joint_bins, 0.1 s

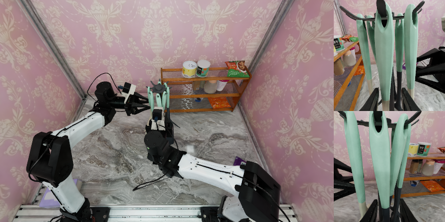R joints 60 89 58 29 66 0, 334 -33 300, 100 -9 -1, -9 -99 4, 33. L joints -14 107 79 29 79 2, 391 29 305, -7 -100 0, -100 7 -5, 34. Camera -47 -55 795, 63 0 -78, 0 -100 0

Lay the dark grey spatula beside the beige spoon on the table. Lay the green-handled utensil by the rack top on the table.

126 129 130 127 126 128 91 126 129 128 132 127 125 92
